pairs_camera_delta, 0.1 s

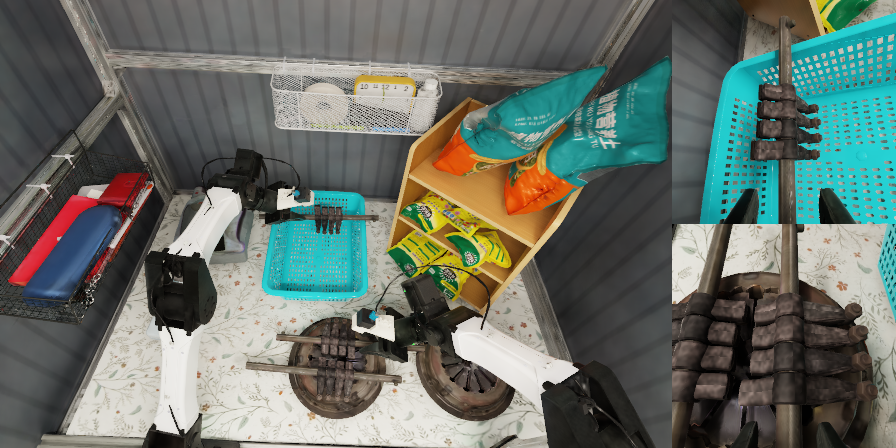R 66 268 778, -76 38 53, 6 -77 64, 33. L -93 -37 914, 71 18 68, -1 97 -24, 35. Camera 871, 2 -62 -78

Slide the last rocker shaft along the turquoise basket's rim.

R: position x=+8 y=-23 z=-26 rotation rx=+0.8 ry=+0.9 rz=-0.1 grip=+1 | L: grip=+1
